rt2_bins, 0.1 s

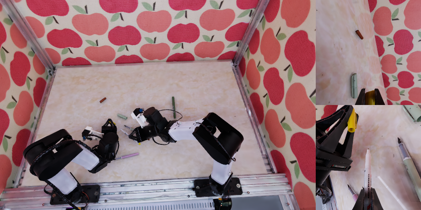R 236 66 60, 9 81 -58, 50 -54 -68, 9. L 307 174 77, 97 11 -23, 25 -21 94, 13. Camera -137 -44 913, 53 -2 -84, -5 -100 -1

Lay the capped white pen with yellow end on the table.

0 128 128 128 128 128 129 255 128 128 128 128 128 128 255
